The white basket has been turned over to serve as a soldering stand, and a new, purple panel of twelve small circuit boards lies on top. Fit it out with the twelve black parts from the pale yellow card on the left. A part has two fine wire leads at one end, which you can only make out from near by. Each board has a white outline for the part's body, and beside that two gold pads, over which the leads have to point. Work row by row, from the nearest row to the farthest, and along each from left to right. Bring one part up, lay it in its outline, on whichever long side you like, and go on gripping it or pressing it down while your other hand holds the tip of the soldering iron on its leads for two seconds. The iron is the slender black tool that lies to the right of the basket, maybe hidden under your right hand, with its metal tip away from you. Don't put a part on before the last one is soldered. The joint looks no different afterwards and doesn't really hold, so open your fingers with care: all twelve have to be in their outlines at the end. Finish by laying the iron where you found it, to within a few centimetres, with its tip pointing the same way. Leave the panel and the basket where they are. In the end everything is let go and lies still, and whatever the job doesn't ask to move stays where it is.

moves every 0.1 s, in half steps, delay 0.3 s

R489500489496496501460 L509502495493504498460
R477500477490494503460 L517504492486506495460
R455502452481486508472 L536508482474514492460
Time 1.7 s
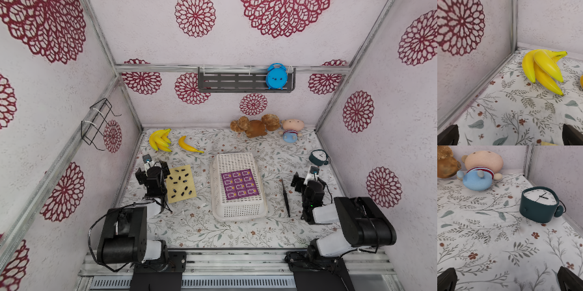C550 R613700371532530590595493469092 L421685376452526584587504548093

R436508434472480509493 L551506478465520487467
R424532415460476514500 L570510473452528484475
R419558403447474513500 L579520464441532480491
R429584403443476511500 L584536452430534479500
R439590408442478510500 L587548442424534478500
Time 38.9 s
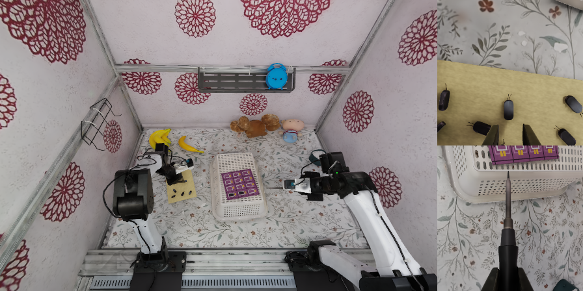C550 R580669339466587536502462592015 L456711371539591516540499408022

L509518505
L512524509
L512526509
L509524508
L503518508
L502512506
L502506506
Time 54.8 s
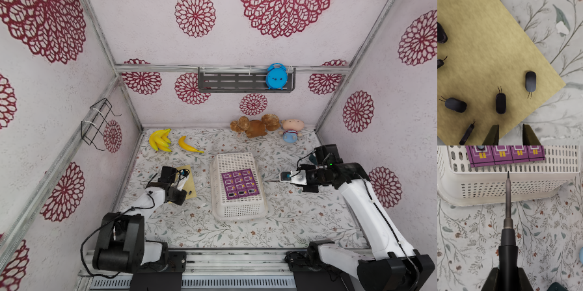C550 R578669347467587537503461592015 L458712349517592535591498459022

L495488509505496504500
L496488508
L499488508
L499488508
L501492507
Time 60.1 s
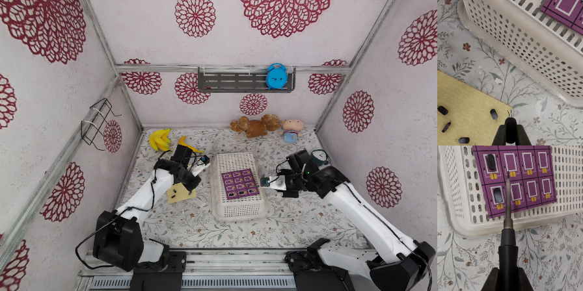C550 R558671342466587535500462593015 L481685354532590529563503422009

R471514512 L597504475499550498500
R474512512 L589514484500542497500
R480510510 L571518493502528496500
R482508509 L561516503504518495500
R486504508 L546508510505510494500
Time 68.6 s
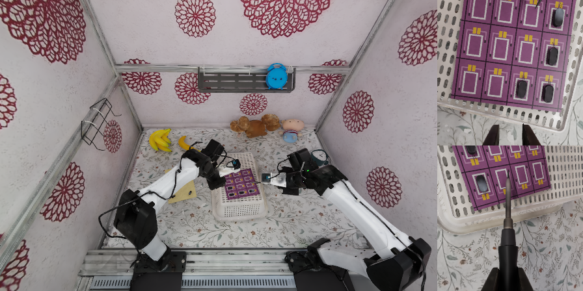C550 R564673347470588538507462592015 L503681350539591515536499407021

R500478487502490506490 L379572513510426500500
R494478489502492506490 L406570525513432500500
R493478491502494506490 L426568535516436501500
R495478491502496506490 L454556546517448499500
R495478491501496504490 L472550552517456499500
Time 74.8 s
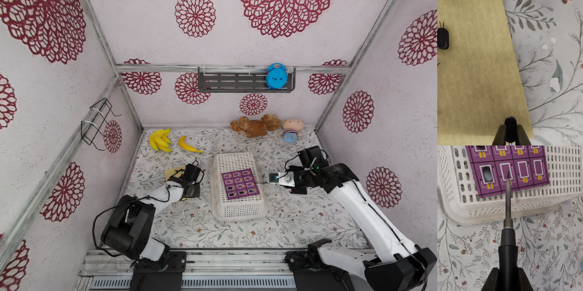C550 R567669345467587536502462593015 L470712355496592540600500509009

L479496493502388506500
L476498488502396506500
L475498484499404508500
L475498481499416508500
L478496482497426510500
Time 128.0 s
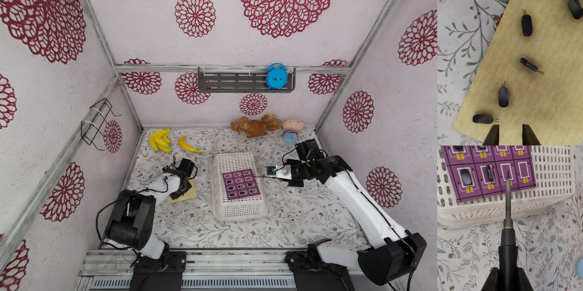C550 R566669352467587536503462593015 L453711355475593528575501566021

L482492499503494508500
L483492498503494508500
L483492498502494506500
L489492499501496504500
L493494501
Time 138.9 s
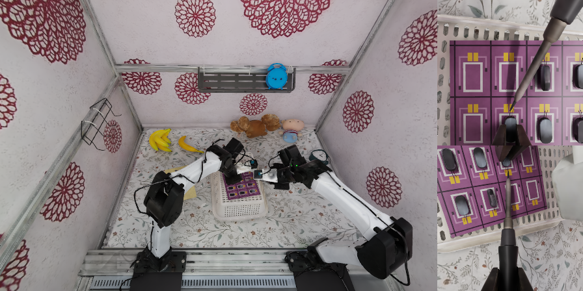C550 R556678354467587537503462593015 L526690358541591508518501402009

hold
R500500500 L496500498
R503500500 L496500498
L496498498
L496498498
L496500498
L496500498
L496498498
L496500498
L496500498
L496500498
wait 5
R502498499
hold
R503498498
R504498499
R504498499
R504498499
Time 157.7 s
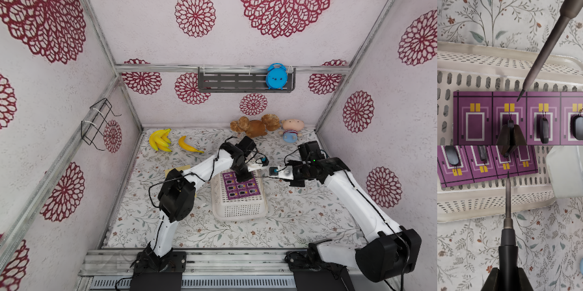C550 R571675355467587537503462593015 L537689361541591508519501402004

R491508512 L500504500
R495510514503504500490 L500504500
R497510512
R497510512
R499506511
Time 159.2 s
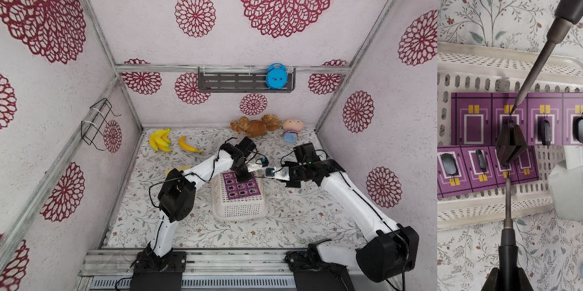C550 R568677356467586538504461592015 L538690361541591508518501402004

hold
hold
L498498501
hold
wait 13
L502498503
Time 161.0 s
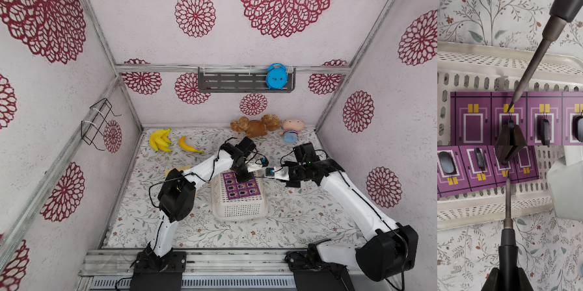C550 R568678356467587538504461592015 L537690360541591508518501402004

L504498502
R500496500 L504494502502500499519
R503494500 L502492503502500499519
R507488499 L502488503500500497512
R510482500 L502486503
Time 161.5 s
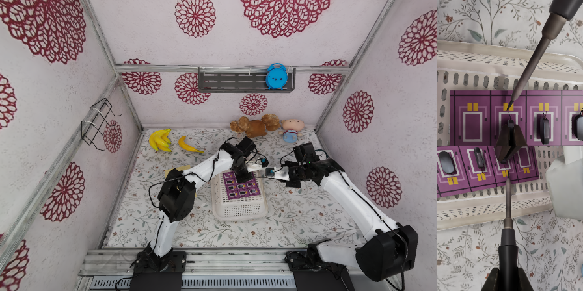C550 R568678356467587538504461592015 L537690360541591508518501402007

R522470498 L503482500
R534460501 L504480499
R541456516 L498468497
R538456529 L491458495497498500500
R525468529498494501490 L454456490497494500500
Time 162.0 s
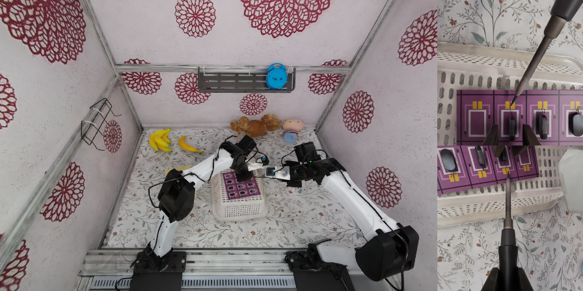C550 R570676356468587538504462592015 L537687361541591509518501402022

R516478523497492502490 L418456486497490500500
R505488506497492502490 L370470480497484500500
R502488499498494504490 L345474476499480498500
R498490494 L338484474502482496500
R498488494 L346494478504484495500
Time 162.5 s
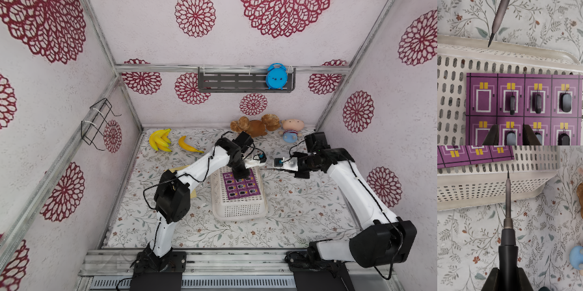C550 R577670363469587538505461592015 L527681360539592509523500403022

R498488497 L353508478502486493500
R499488498 L356518478502486493500
R499490498 L359530475504488492500
R499492498 L362538473504488492500
R499496498 L368546474504490492500
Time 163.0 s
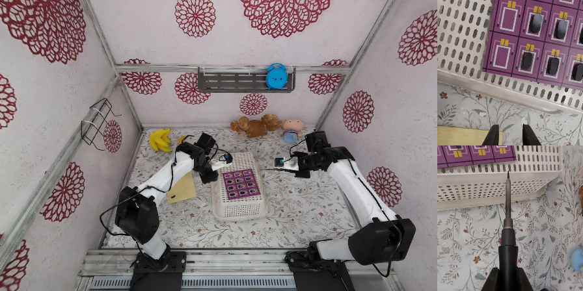C550 R576670363468587537504462593015 L495681355535593514538500407022

L371552474504492492500
L378558476507494492500
L382560475507494492500
L404562481509498493500
L423564489509500493500
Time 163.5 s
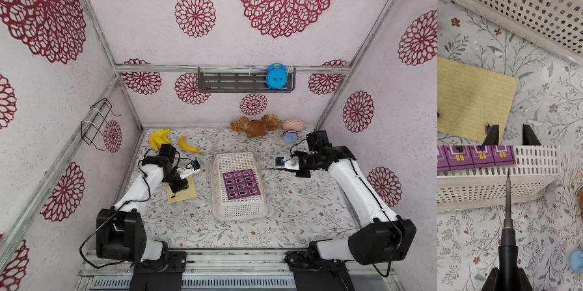C550 R576669362467587537503462593015 L463690350532593518553498415022

L460568501509502493500
L487572510507504492500
L510560513507504492500
L517544515508502494500
L517524512508502494500
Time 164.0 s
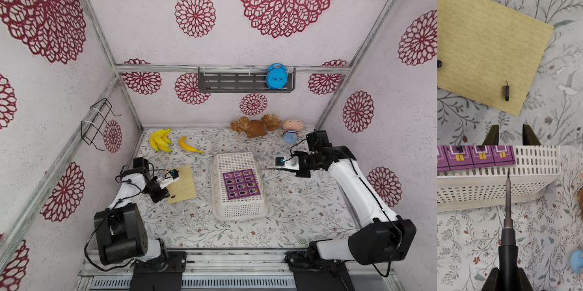C550 R576669362466587537503462593015 L443703347531593521560498420022

L516512508505502494500
L514510502501500492500
L515510496498500491500
L515508493498500491500
L515506493498500491500
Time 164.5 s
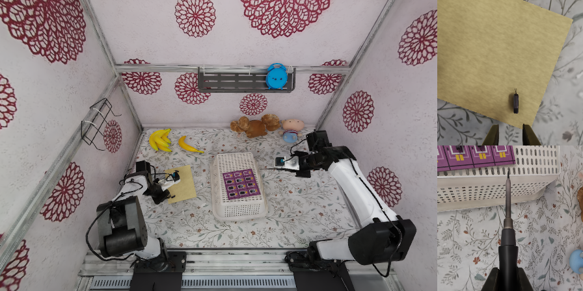C550 R576669362466587537503462592015 L443709349531592524558502419022

L515506493499500493500
L512504493498500494500
L508502497
hold
hold
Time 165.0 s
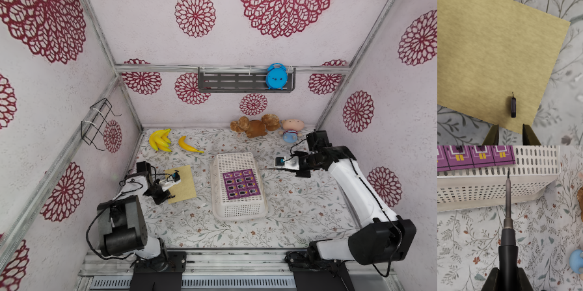C550 R576669362466587537503462592015 L444710349533591523558500418022

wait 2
L501506502
L504510502
L508520507
L509526508
L506528508
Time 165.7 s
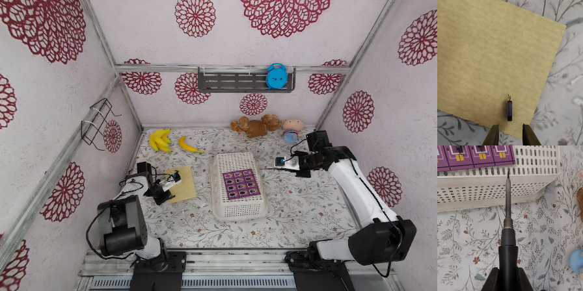C550 R576669362466587537503462592015 L445711349534591523558499419022

L503526508503496500500
L499520508
L498514507
L496508508
L496504505
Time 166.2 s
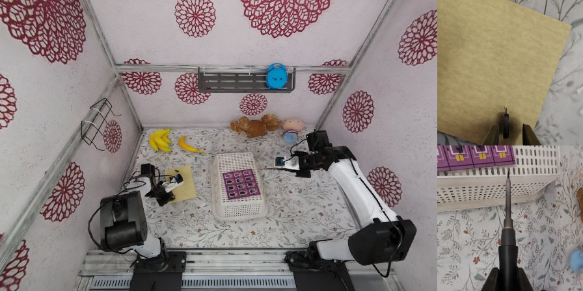C550 R576669362466587537503462592015 L447716349535591522559497419022

L498502504
hold
hold
hold
hold
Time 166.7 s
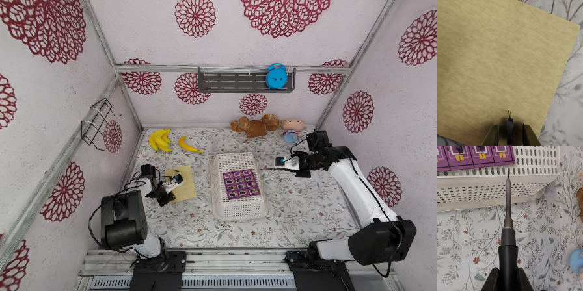C550 R576669362466587537503462592015 L447716350535591524559499419022

hold
L499502498500500503484
L499502498500500503484
L499502498500500503492
hold
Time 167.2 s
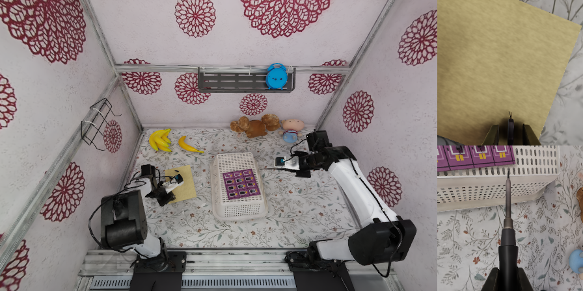C550 R576669362466587537503462592015 L447717350535591524559499419014

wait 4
R497500500 L496490498
R492500499 L496478498
R482502496 L497454500501504502500
R474502495 L500430503503506500500
R461504492 L520402512504512499500
R453506491 L538388513504518499500
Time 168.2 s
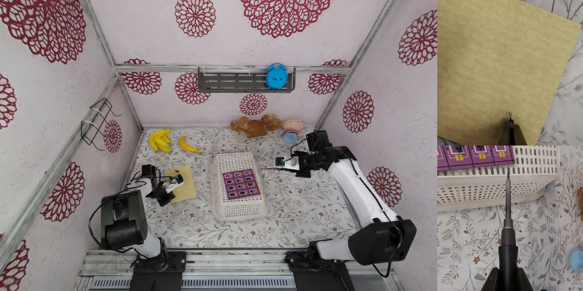C550 R576669362467587537504462592015 L447716349534591523559498419004

R447510491 L577388511502524499500
R443512489 L600394508499526498500
R442514487 L620404511498524497500
R443516489 L624410515496520495500
R446520489496506498490 L626420521495518496500
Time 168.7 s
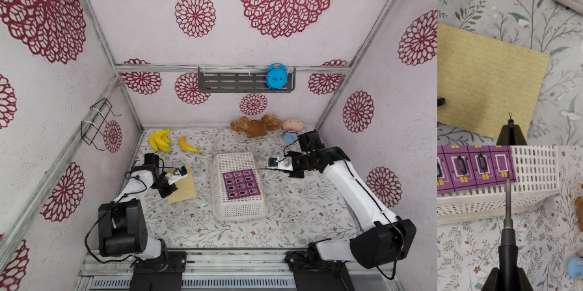C550 R568668361466586538502461592015 L454700353535591523550503413004

R448522492496506498490 L627430526493516498500
R451526495496506498490 L624444525494516499500
R454532500496506498490 L621452525496514498500
R460536504496506498490 L611470525496514498500
R465538504498504497490 L604486526496512498500
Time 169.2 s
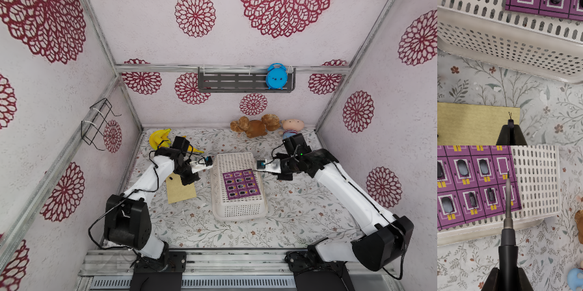C550 R555668358466586538502460592015 L485683358540591514529502404004

R474540505496504495490 L587504524499510498500
R478540504496502495490 L576514522499508498500
R484538505495502496490 L560518522
R487536503 L551516526
R490532503 L537510525506498495500
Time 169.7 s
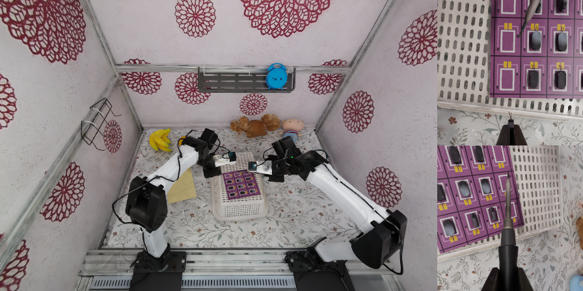C550 R549670358466586539503460591015 L504682361540591508519500402004

R492528499 L530504525506498495500
R494528499 L520498522506498495500
R493528498 L515496519505498496500
R493528498 L511492517504498495500
R496524498 L509490515504500495500
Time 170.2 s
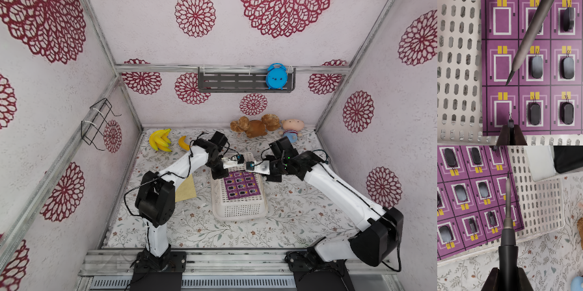C550 R548671359466586539505460591015 L512687363540592506517499402004

R497514500 L509490515504500495500
L508490514504500495500
L507490512504500495500
L506492508
L505494504
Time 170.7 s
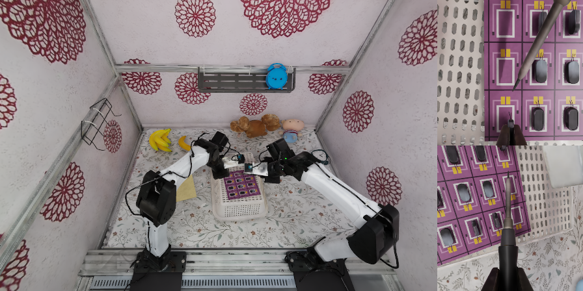C550 R547674359468587537504462592015 L512688364540591507518500402004

L504496502
hold
hold
hold
hold
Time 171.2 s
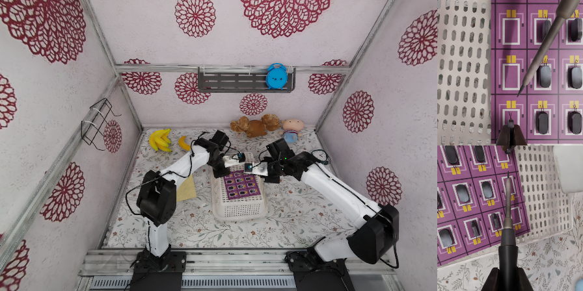C550 R547674359468587538504461592015 L513687365541591509518502402004

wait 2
R496504501 L497506500
R488506501 L496510501
R490506503 L496510501
R488506504 L497514500
R489506506 L496518498
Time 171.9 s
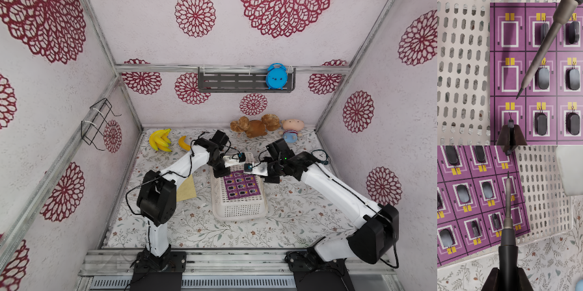C550 R547675359468587537503462592015 L514686365542590509518501402004

R489504506 L495520496
R489508506 L494522495
R492510506 L492522493
R495510504 L494520495
R497510502 L494520495
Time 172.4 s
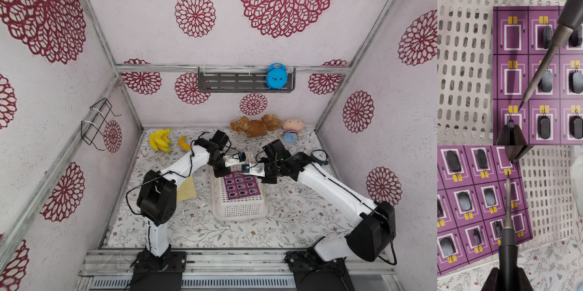C550 R545676359468587537503462592015 L514687365543590509518502402004

R500506503 L494518495
L492516493
L492516493
L492516493
L492512493
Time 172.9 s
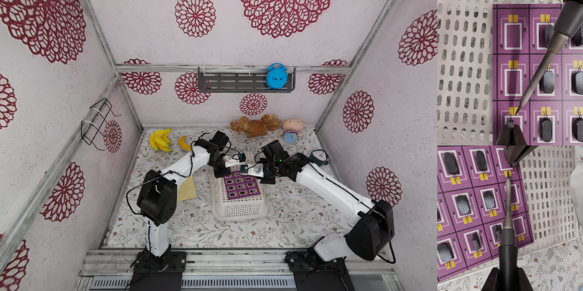C550 R544677359468587537503462592015 L514688366543590510518502402004

L496506498
L497502500
hold
hold
hold
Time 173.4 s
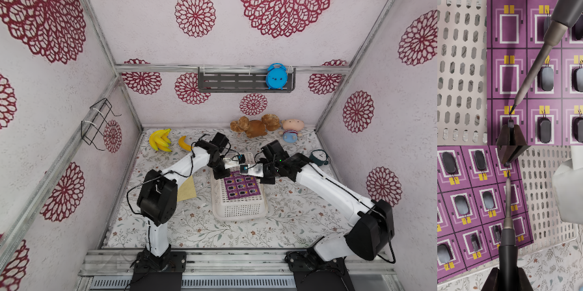C550 R544678360468587537503461592015 L514689364542590508518501402004

L498500501
hold
hold
hold
hold
L500502500
hold
hold
hold
hold
hold
hold
L498498501
L498498501
L500498500
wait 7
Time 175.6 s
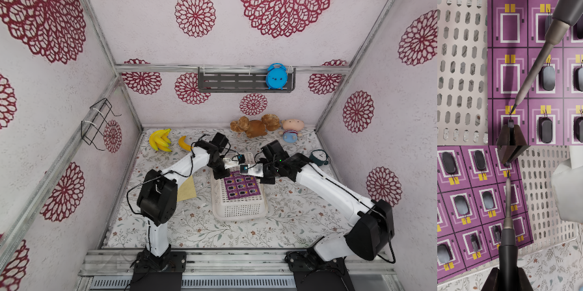C550 R544678360468587537503461592015 L514690365542590508517501402004

hold
hold
hold
hold
hold
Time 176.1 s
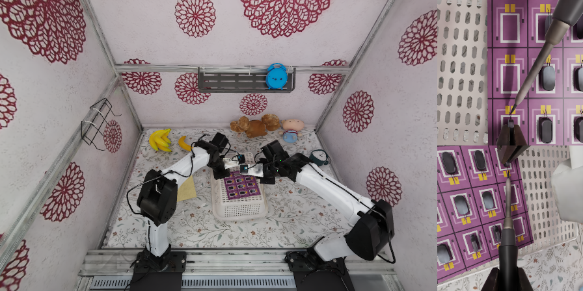C550 R544678360468587537503461592015 L514690365542590508517501402004

hold
hold
hold
hold
R502498499 L498496501501498502519
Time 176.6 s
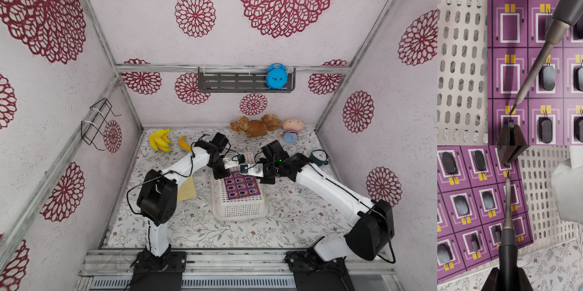C550 R544678360468587537503461592015 L514690365542590508517501402004

R504494499 L498492501501498502519
R506488498 L501488502501498502512
R509482495 L502484503
R521476494 L501482502
R531466494 L500482500
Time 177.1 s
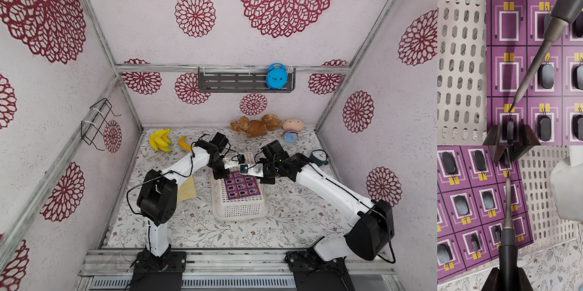C550 R544678360468587537503461592015 L513689364541591508518500402022

R548456496 L497472500500492500500
R559446494505496504490 L493460501500486500500
R566446497506494505490 L477456506500464500500
R566450497505492506490 L459452512500444500500
R556458497504490505490 L433456522502422499500
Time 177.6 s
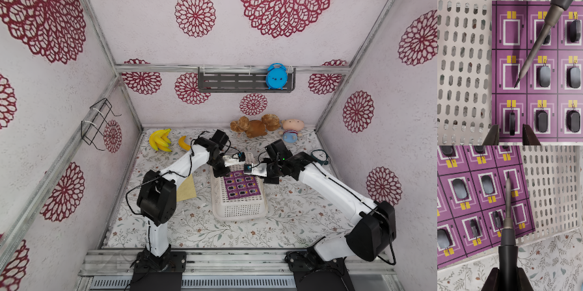C550 R551677360471588536506464593015 L513685365541591509519501402022

R546464494502488503490 L413464528502406499500
R531466491504488505490 L403484532502396499500
R523466490504488505490 L404498539503392500500
R509466488505488506490 L405508544504390499500
R500468490505490506490 L406512545506388498500
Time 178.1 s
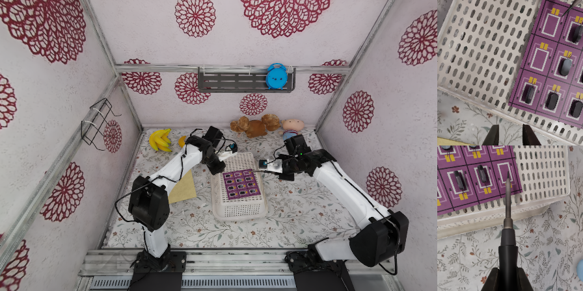C550 R564673361471588537507463593015 L504679367534591521553500415022

R493470491506492505490 L403516545509388498500
R494470492506492505490 L405516544509388498500
R494470492506494505490 L406522543510386500500
R494472492505494504490 L407528540510386500500
R495474494504496505490 L407546537508386501500
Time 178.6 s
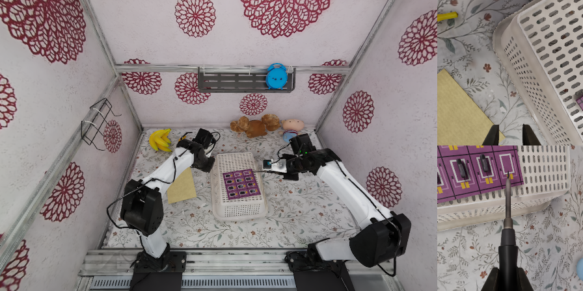C550 R566673361470588536505464593015 L487683373513593535593501463022

R495484496 L407562534505386504500
R498496497 L408568531505386504500
L409564530505386504500
L414554529508388504500
L418546528509392505500
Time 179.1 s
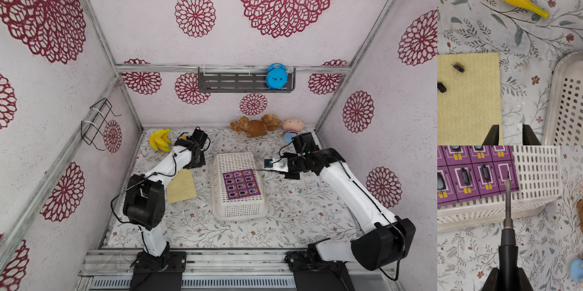C550 R565669360467587538504461592015 L470692380485593535594502535022

L428544518508402507500
L436544509506412508500
L444544500503426508500
L452544497503438508500
L459538496502458509500
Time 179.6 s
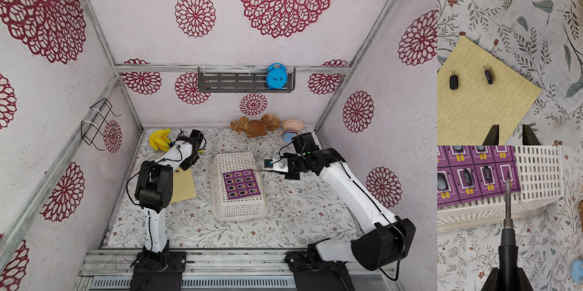C550 R565669360467587537504462592015 L458703387468592521557501582022

L466532496502474509500
L475520497500486510500
L480510498502492509500
L484510495500494510500
L484510495499494508500
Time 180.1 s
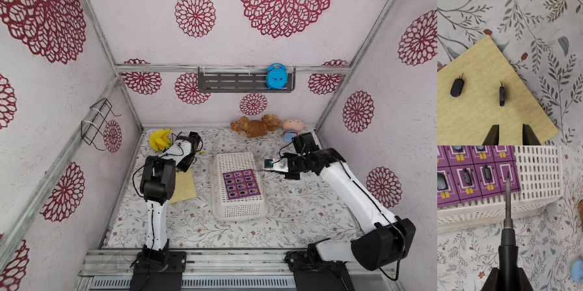C550 R565669360467587537504462592015 L453710387464592514535500594022

L482508494499496508500
L484510492497496510500
L484508492499496508500
L488510491498498507500
L494506492
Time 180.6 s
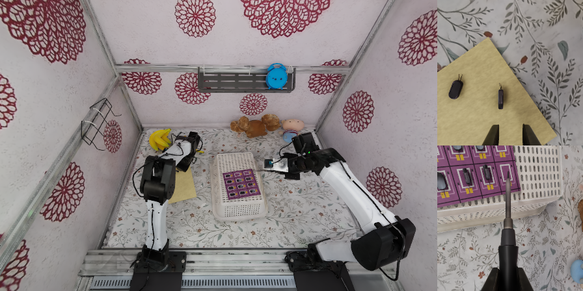C550 R565669360467587537504462592015 L453710388463592514533499594022

L498502497
hold
hold
hold
L497504500
